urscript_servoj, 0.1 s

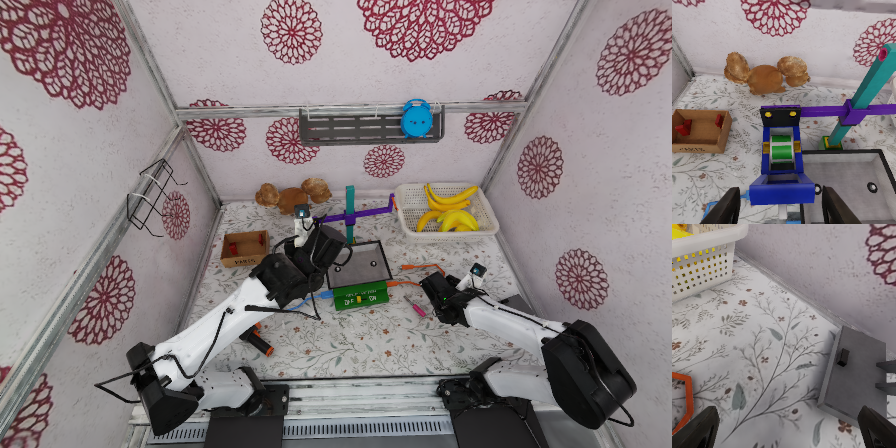R joints 26 74 30 -33 59 62, 250 -343 102, 51 -72 -48, -75 -64 16, 90. L joints -48 75 78 -48 -45 -37, 303 135 320, 87 9 -48, 11 -99 2, 54. Camera -121 67 881, 64 -1 -77, -3 -100 -2
servoj([0.4558, 1.2865, 0.5276, -0.5706, 1.0378, 1.0861]) # right
rq_move(5) # right
servoj([-0.8435, 1.3054, 1.3536, -0.8334, -0.7888, -0.6410]) # left
rq_move(105) # left

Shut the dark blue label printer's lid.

servoj([0.2710, 1.3382, 0.3992, -0.4942, 1.0351, 1.3490]) # right
rq_move(1) # right
servoj([-0.9195, 1.2225, 1.0457, -0.4161, -0.9910, -0.5539]) # left
rq_move(106) # left
